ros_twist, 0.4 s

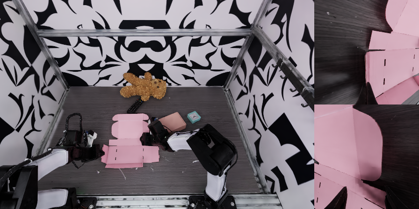R 319 -7 31, 42 51 -76, 19 -86 -47, 56. L 238 218 32, 33 -49 -81, 2 -85 53, 1. Camera -120 -52 878, 63 -2 -78, -1 -100 1

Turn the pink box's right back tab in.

right_twist: {linear: {x: -0.002, y: 0.001, z: 0.004}, angular: {x: -0.10, y: 0.01, z: -0.03}}
right_gripper: {position: 0.037}
left_twist: {linear: {x: 0.000, y: 0.000, z: 0.000}, angular: {x: 0.00, y: 0.00, z: 0.00}}
left_gripper: {position: 0.000}
